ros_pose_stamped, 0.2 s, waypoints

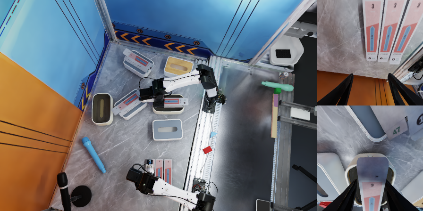R 328 -186 95, -1 -1 -100, 20 -98 1, 57. L 285 287 140, 1 17 -99, -99 -16 -4, 76. Camera 250 190 1299, 6 -28 -96, -98 -20 0
right_pose: {position: {x: 0.3278, y: -0.1860, z: 0.0945}, orientation: {x: 0.995, y: 0.099, z: -0.004, w: 0.004}}
right_gripper: {position: 0.0575}
left_pose: {position: {x: 0.2847, y: 0.2866, z: 0.1399}, orientation: {x: -0.760, y: 0.644, z: 0.051, w: 0.066}}
left_gripper: {position: 0.0756}

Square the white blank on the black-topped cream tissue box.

right_pose: {position: {x: 0.3282, y: -0.1852, z: 0.0867}, orientation: {x: 0.993, y: 0.099, z: 0.000, w: 0.060}}
right_gripper: {position: 0.0623}
left_pose: {position: {x: 0.2845, y: 0.2862, z: 0.1395}, orientation: {x: -0.759, y: 0.646, z: 0.047, w: 0.069}}
left_gripper: {position: 0.0762}
